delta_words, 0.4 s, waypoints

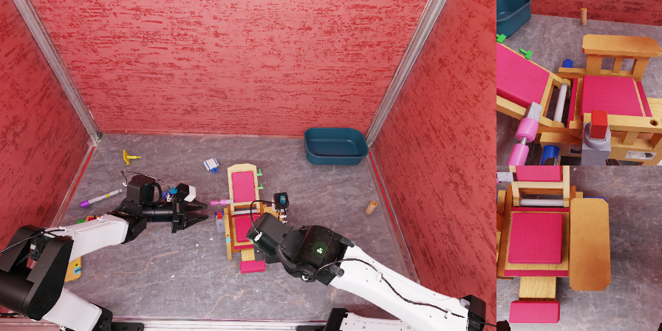R 95 656 307, -4 79 61, 99 -5 13, 88. L -113 730 417, 94 28 17, 19 -2 -98, 28. Camera 872, 2 78 63, 100 -2 0

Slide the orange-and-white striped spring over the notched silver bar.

R right 69 down 29 away 50 tipaway 2 cw 23 tipleft 1 open 1 L left 81 down 13 away 24 tipnear 1 ccw 13 tipleft 15 open 1
